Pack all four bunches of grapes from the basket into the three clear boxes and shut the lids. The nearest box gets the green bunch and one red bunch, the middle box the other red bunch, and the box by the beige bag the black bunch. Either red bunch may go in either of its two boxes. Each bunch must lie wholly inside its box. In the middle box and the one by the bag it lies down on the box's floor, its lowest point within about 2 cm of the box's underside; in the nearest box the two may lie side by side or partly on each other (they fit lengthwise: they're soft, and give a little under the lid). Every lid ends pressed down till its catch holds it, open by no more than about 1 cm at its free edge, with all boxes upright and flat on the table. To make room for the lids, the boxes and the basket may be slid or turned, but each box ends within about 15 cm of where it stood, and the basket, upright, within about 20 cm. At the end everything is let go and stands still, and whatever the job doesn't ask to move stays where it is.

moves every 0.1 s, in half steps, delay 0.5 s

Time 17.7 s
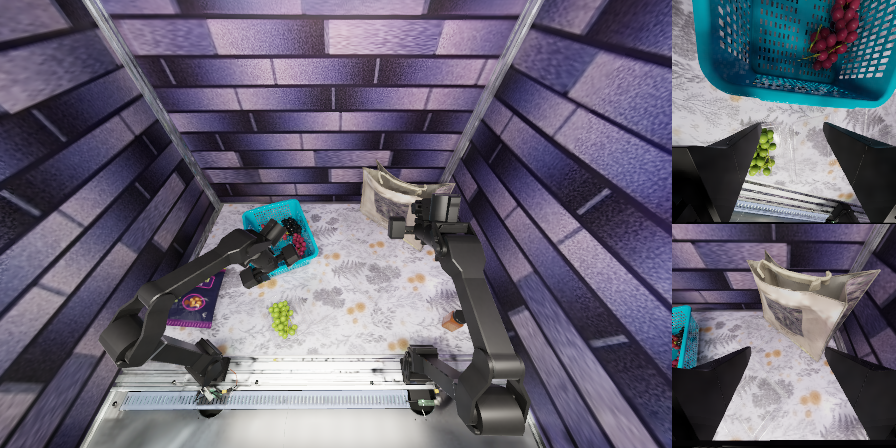C551 R561623355500560580600501499086 L451666335513598517588481543070

L504542562527540503500
L503526540517526502500
L501510518507512500500
L499502505
hold
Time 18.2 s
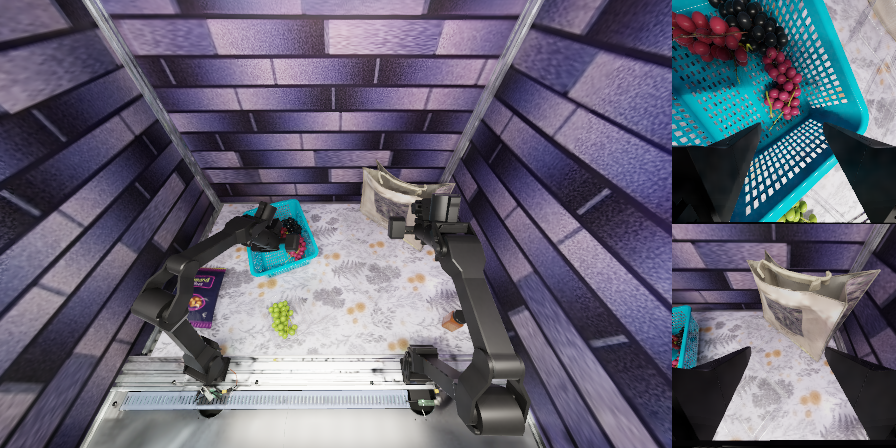C551 R561623355500560580600501499086 L453674362533590528594472480070

hold
hold
hold
L507514505496500500500
L513528511494502501500
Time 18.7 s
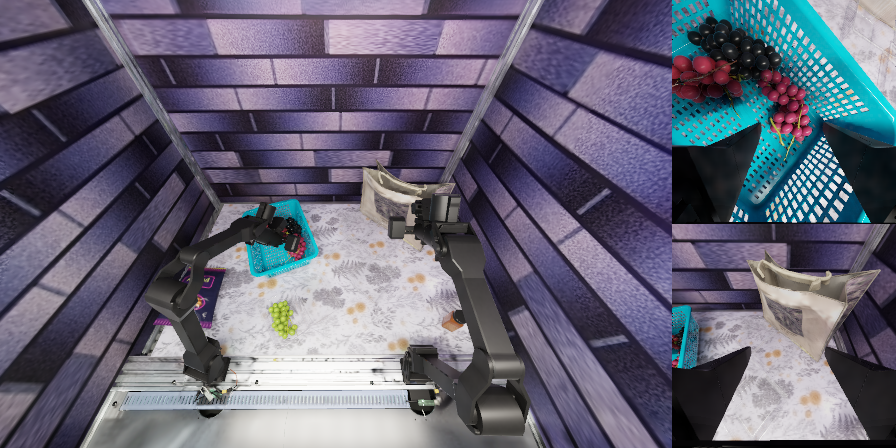C551 R561623355500560580600501499086 L454679369537587532589476462070

L522546517494504501500
L528556521494504501500
L525554520
L522546515
L513530511
L508516507
L504506502
hold
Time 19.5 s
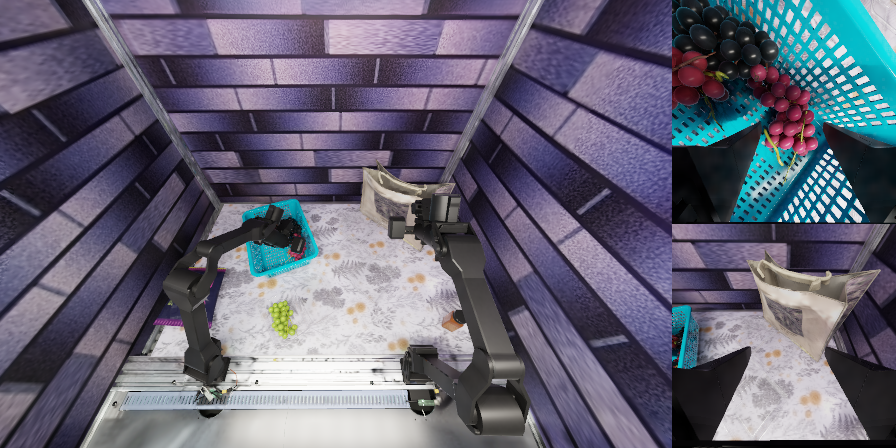C551 R561623355500560580600501499086 L458689372537589527589475461070

hold
hold
L500500500500500500495
L500502500500500500495
L500500500500500500490
